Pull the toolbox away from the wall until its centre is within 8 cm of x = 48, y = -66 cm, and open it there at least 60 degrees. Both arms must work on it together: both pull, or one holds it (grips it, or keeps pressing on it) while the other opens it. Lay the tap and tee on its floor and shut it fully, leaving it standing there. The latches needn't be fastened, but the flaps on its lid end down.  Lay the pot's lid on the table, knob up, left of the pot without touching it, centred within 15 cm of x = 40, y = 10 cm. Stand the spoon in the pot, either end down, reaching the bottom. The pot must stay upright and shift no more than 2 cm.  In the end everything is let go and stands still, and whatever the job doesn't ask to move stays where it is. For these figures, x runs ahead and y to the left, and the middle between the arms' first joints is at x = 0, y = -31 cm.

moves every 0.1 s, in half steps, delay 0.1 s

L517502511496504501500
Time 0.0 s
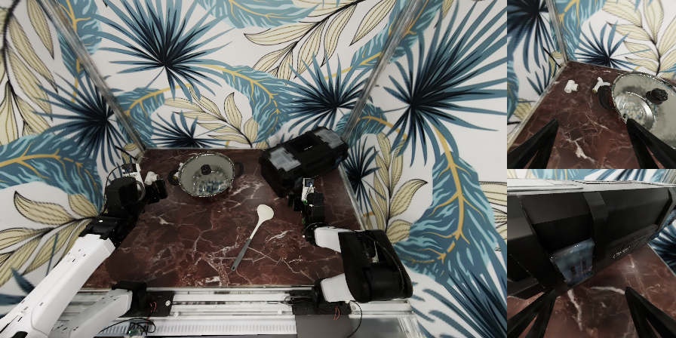C552 R556678362504540592600492499093 L405647350483546587597493523093

L534504521494508500500
L561508541486518503490
L577500554482526505490
L594494566474538506482
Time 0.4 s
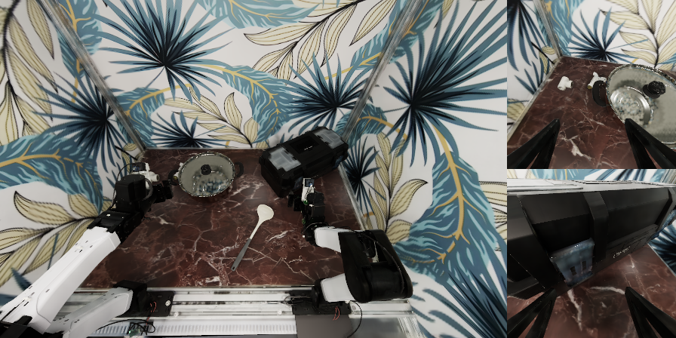C552 R556678362504540592600492499093 L412651353488553584598496517087

L608496569469548508487
L615500565462554508489
L616506556461556509495
L604510541462550508500
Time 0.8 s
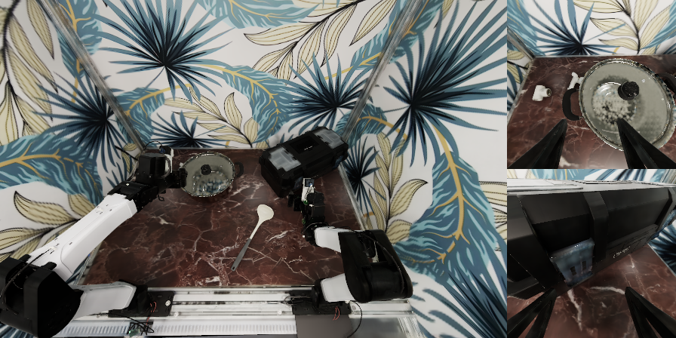C552 R556678362504540592600492499093 L430650367506567574600500492067

L593512530467544509500
L575518522471536507500
L564522520476528505500
L543530518482520505500
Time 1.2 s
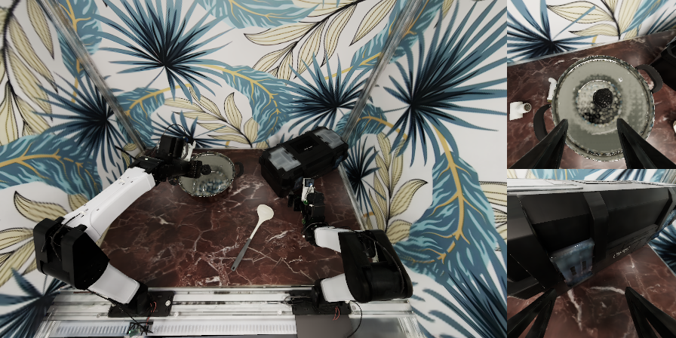C552 R556678362504540592600492499093 L443651375516576563597501474067

L527536515488514502500
L516524509493508503500
L511508506498506501500
L508494505
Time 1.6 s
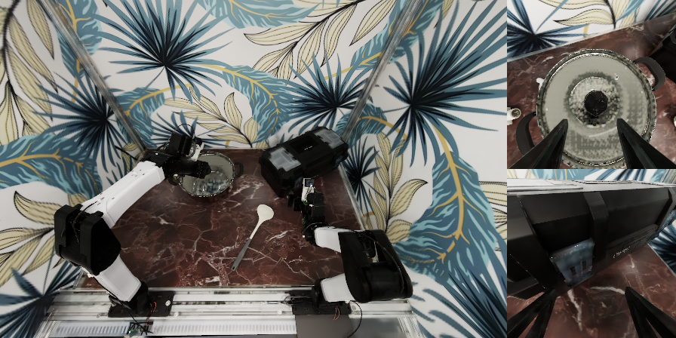C552 R556678362504540592600492499093 L445657376517580557596501471067

L508490505
L508490505
L508490505
L507492506
L506496504
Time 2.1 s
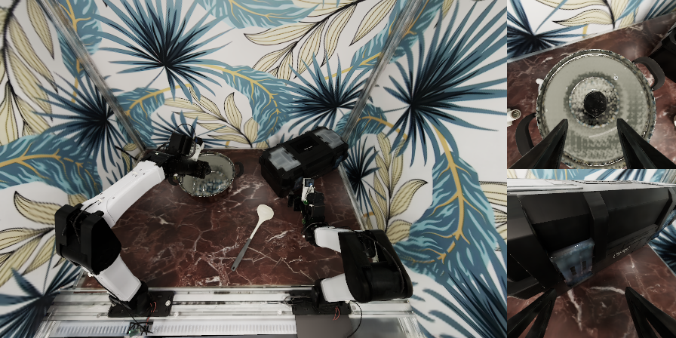C552 R556678362504540592600492499093 L446656376518580558595501469067

L503502503
L503504501
hold
hold
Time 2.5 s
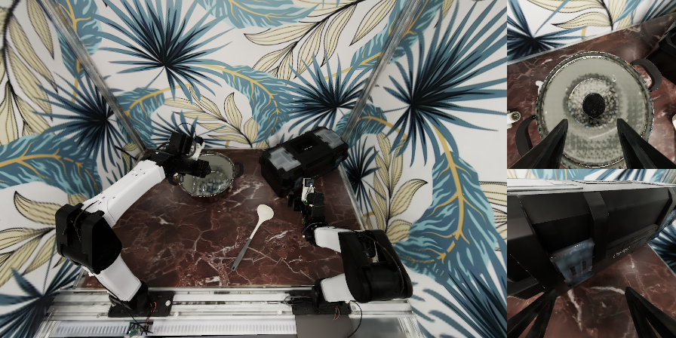C552 R556678362504540592600492499093 L446656376519580558595501469067

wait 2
L506514510
L515528522
L519542533
L520546540
L512530536
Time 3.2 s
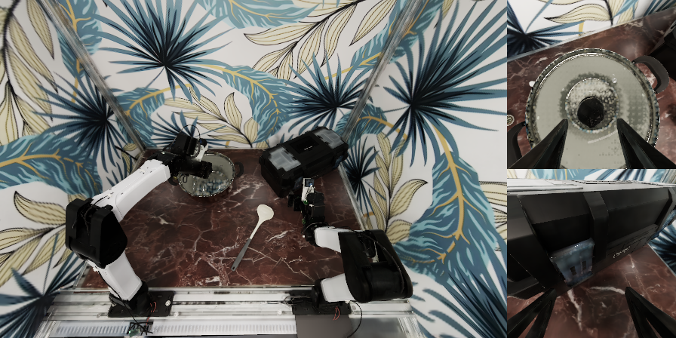C552 R556678362504540592600492499093 L449663379518582555595500467067

L509514533507500497500
L506496526509500496500
L504490520509498496500
L501490514507498497500
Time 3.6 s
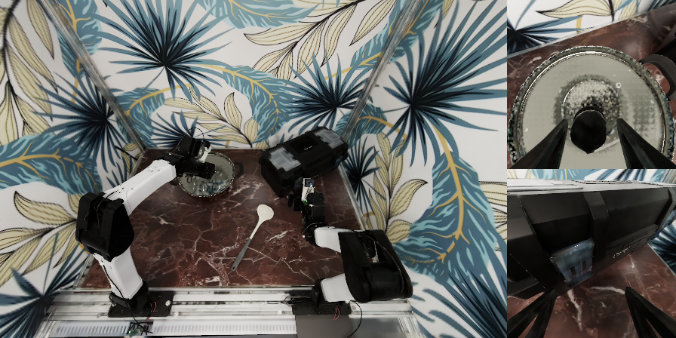C552 R556678362504540592600492499093 L450666382519581555594500467067

L500492511
L499492509
L499492509
L498494507504498499460
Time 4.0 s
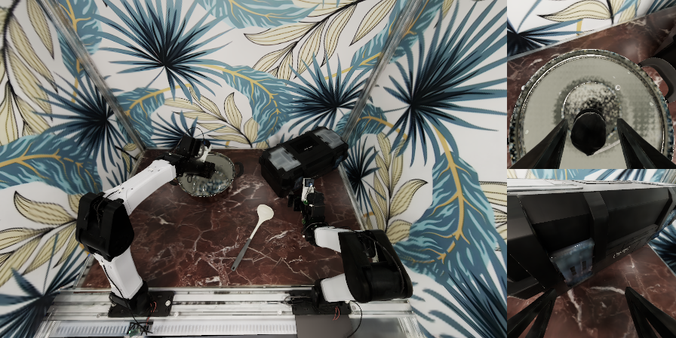C552 R556678362504540592600492499093 L450665382519580556594500467067

L498496505502498499460
L499498503502500499460
L501498502502500499462
L501498502502500499462
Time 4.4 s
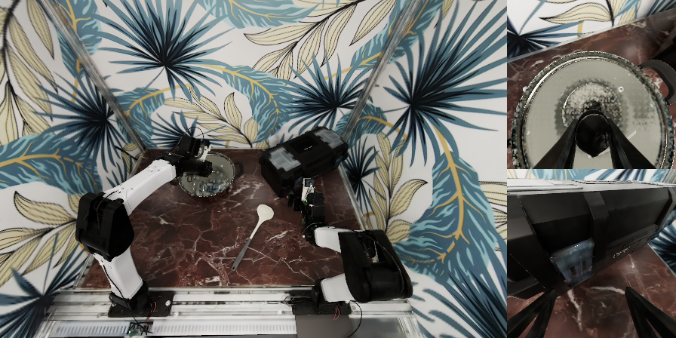C552 R556678362504540592600492499093 L450665383519580557595501467040

L501498502502500499462
L501490502
L501482502
L501464502
L501446502
L501428502
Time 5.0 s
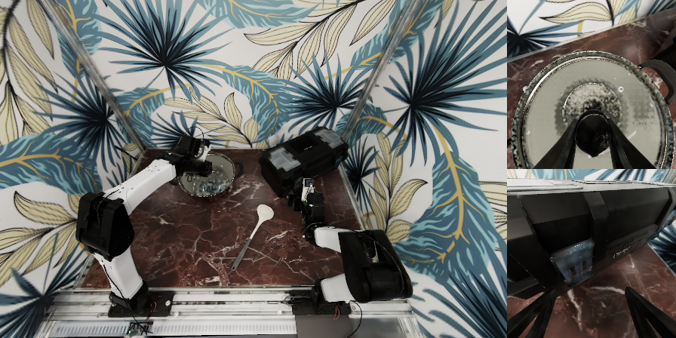C552 R556678362504540592600492499093 L450665382519581556595501467040

L501414504
L502422506507500497490
L503440507509500496490
L502460506507500497490
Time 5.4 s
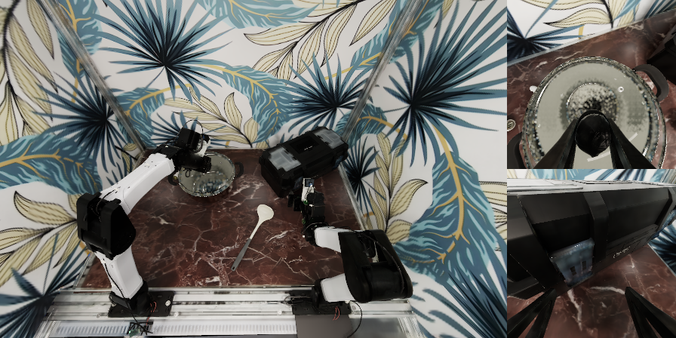C552 R556678362504540592600492499093 L450658383518582555595501468040

L501468504506500498490
L502464506507500497490
L504460509511500496490
L504458511513500495490
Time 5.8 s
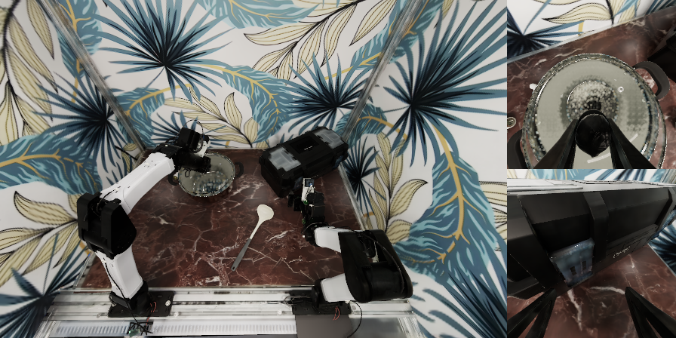C552 R556678362504540592600492499093 L450658382517583553595501468040

L504464509511500496490
L504468509509500496490
L503470507509500496490
L502476506507500497490
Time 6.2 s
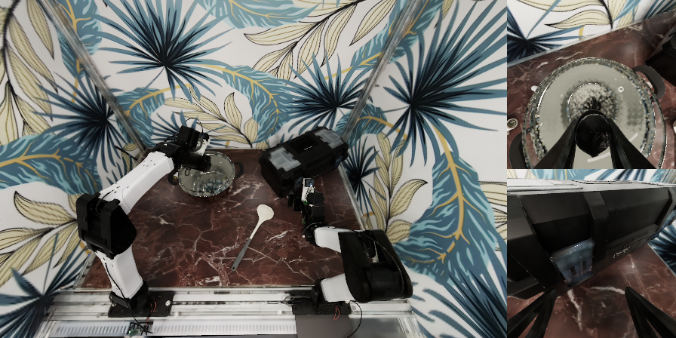C552 R556678362504540592600492499093 L450656383518582555595501467040

L501484502
L499488498
L499488498
L499490498
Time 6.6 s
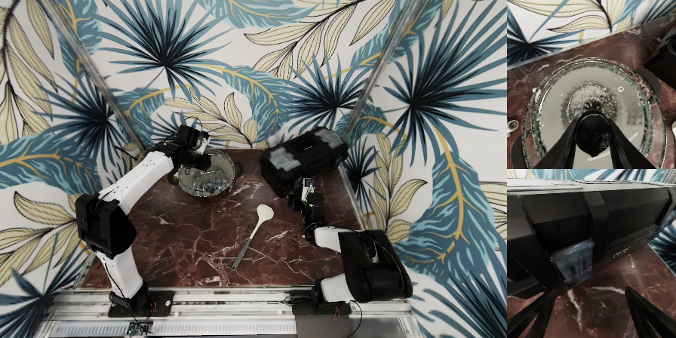C552 R556678362504540592600492499093 L450655383519581556595501467040

L500494500
hold
L500508500
L499508498
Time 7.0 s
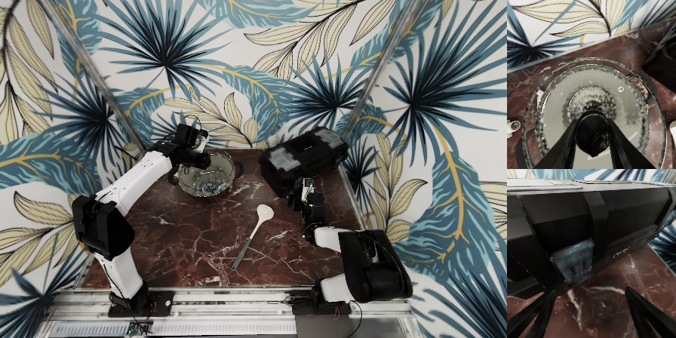C552 R556678362504540592600492499093 L450653383519580557595501467040

L500508500
L499508498
L499508498
L499508498
L499508498
L500508500
L482504488500498500490
L464502473499494498490
L434498451501490497490
L409484441507484495490
L388474432512478493490
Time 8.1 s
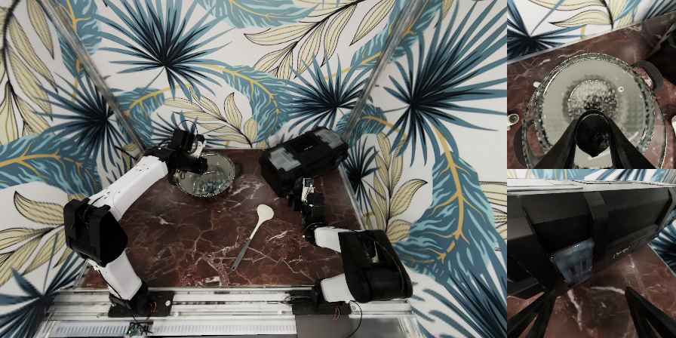C552 R556678362504540592600492499093 L443656376518581556596499471040

L381474430515476494490
L382480428515472494490
L386490426510472494490
L387498426509470495490
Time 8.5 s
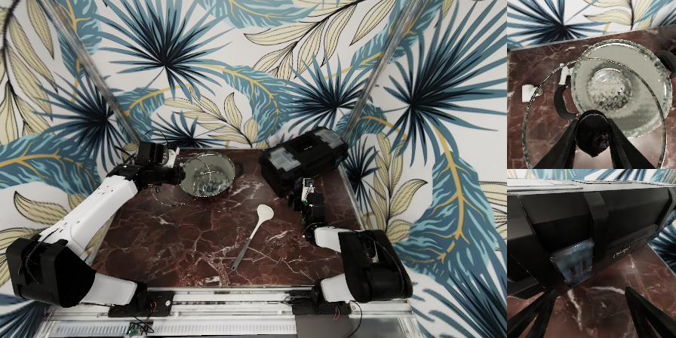C552 R556678362504540592600492499093 L422652362510577563599498486040

L389504423504470494490
L387512424503470497490
L388518421499470498490
L395538427494474500490
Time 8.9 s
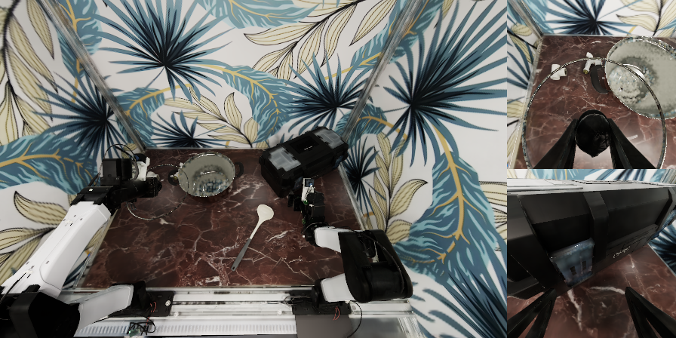C552 R556678362504540592600492499093 L402652348499574567600496507040

L400554431490478502490
L421580451487484501490
L439596470487488501490
L463604497490492502490
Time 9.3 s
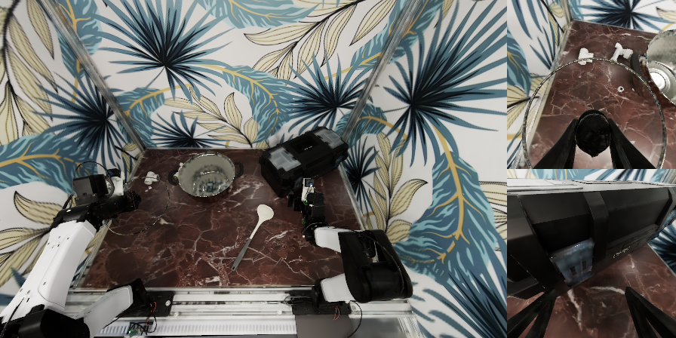C552 R556678362504540592600492499093 L386662337488577562597497523040

L473606519494492502490
L479604534495492504490
L480602536496488506490
L484584530498490507490
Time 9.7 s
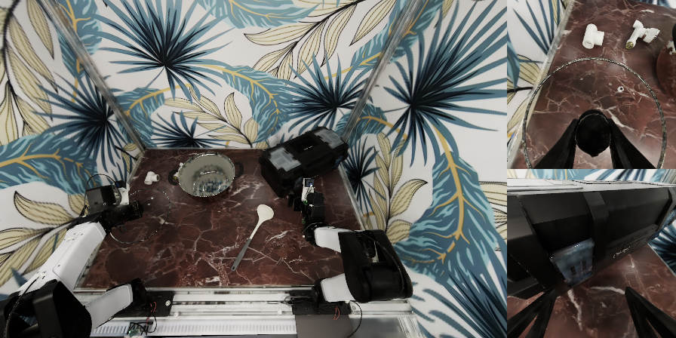C552 R556678362504540592600492499093 L384676338486580558597498526040

L489568526502490506490
L490552519504494505490
L489544515503494503490
L490540508
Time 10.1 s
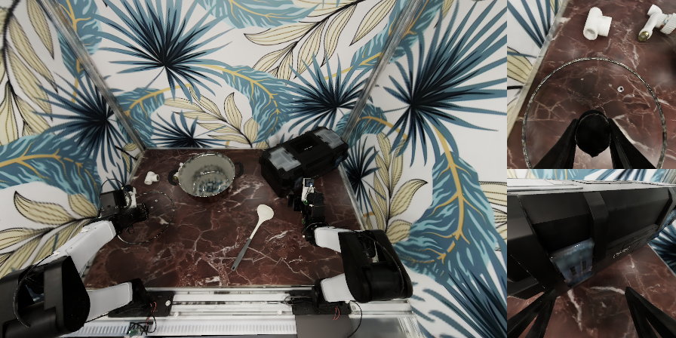C552 R556678362504540592600492499093 L384687341483579558596499529040

L493536505
L494530502
L496526500
L495522498494498502490
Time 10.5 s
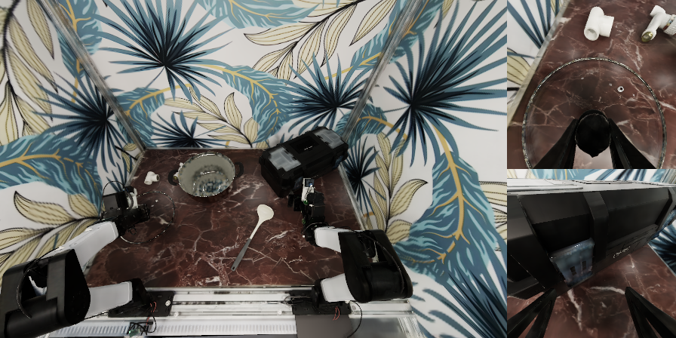C552 R556678362504540592600492499093 L383688342483578560596499529040

L496524495494498500490
L497526493492498501490
L499526492492498501490
L499522492492498501524
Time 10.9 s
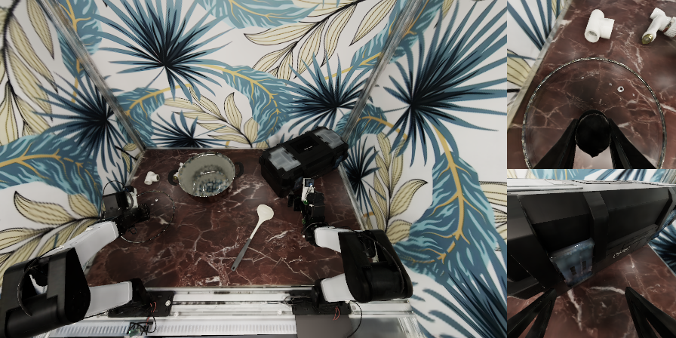C552 R556678362504540592600492499093 L383690342482578559595499530040

L500514494494500500524
L499504498497500499522
L504514488492500497500
L506518483488500496500
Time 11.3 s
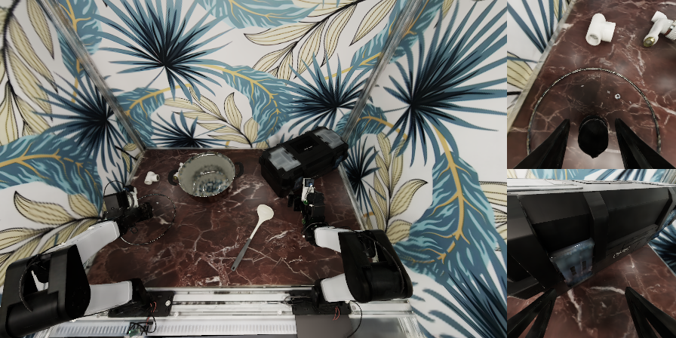C552 R556678362504540592600492499093 L382689344480576562595500530062

L506520483488500496500
L506518483488500496500
L505516485490500497500
L503510490493500498500
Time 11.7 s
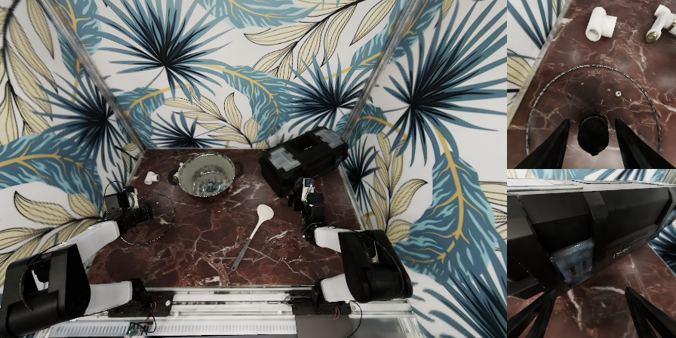C552 R556678362504540592600492499093 L382691342481579559595500530062

L500504496
hold
hold
hold
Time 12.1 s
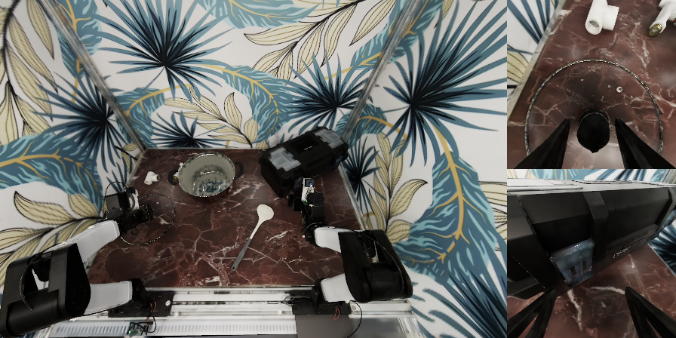C552 R556678362504540592600492499093 L383691341482580557595500530062

L500492500
L501486497
L502476495
L503464492
L506452489504502500500
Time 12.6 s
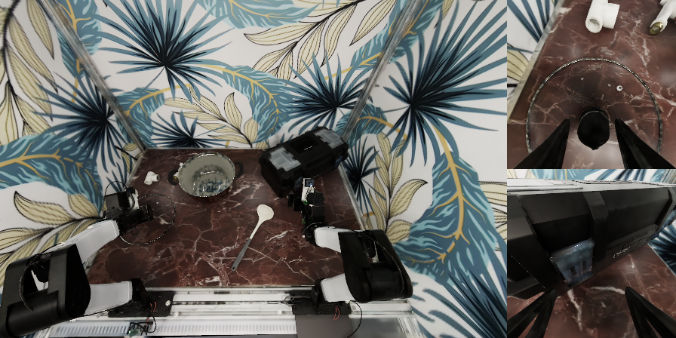C552 R556678362504540592600492499093 L383690341482581556595500530062

L509446486
L524452480504506500500
L538458477502508499500
L575474471501514497500
